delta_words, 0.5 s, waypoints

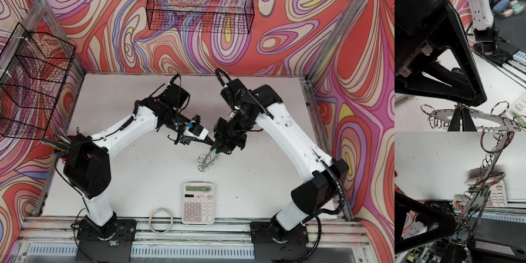R 68 688 337, -48 86 -18, 83 38 -40, 13. L 51 700 364, 85 35 -39, -50 32 -80, 1. Camera 932, 1 87 50, 100 -1 0

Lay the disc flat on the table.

R right 9 up 9 away 8 tipaway 9 ccw 1 tipright 10 close 1 L left 9 down 11 near 8 tipnear 5 ccw 7 close 1
